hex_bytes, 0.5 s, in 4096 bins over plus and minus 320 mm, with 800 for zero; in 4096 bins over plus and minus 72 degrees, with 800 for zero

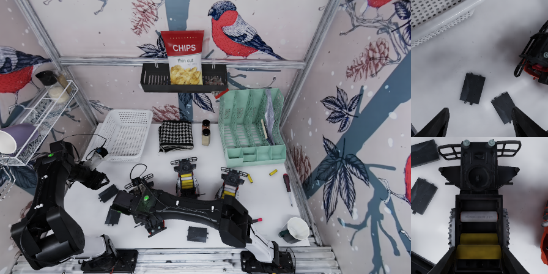R -209 775 284, -23 88 41, 88 1 47, 48. L -418 744 391, 21 92 33, 87 -2 -50, 70. Camera 903, 2 77 64, 100 -3 0

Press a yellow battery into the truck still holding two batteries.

80080080280080080085380080080080080080031F
